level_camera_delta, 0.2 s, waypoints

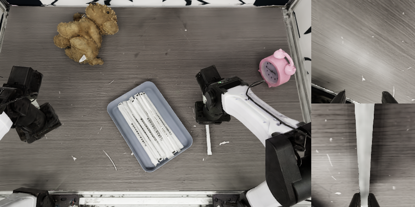R 174 814 219, 1 100 -3, 100 -1 2, 7. L -311 721 164, 0 100 -2, 84 1 55, 40. Camera 843, 0 95 32, 100 0 0

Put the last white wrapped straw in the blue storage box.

R486464498501499501498 L500500500500500500501
